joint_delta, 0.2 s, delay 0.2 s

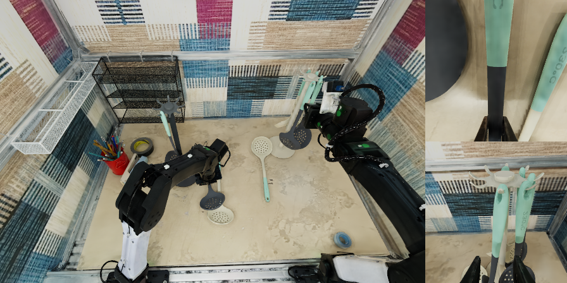R joints 4 77 71 -7 4 3, 448 -286 353, 97 0 -24, -1 -100 -4, 32. L joints -36 118 86 -50 -6 -47, 351 72 37, 18 0 -98, 20 -98 4, 13. Camera -47 57 795, 63 -1 -78, -3 -100 -1

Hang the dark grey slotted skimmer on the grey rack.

R523432366676243714516 L527228276766715515487
